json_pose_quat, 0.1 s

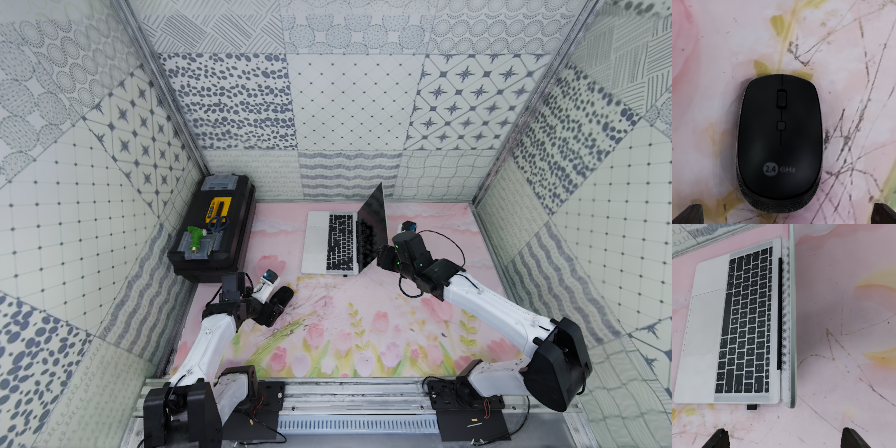R 349 -103 188, 70 24 -67, -4 -93 -37, 59. L 244 267 64, 45 -33 -83, -54 -84 4, 85. Camera -105 61 907, 63 -1 -78, -1 -100 0
{"right": {"position": [0.349, -0.103, 0.188], "rotation": [0.169, -0.909, 0.092, -0.369], "gripper": 0.059}, "left": {"position": [0.244, 0.267, 0.064], "rotation": [0.103, 0.919, -0.263, 0.276], "gripper": 0.085}}

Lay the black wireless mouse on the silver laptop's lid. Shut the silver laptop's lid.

{"right": {"position": [0.355, -0.106, 0.203], "rotation": [0.167, -0.898, 0.101, -0.396], "gripper": 0.060}, "left": {"position": [0.253, 0.265, 0.083], "rotation": [0.098, 0.902, -0.273, 0.320]}}
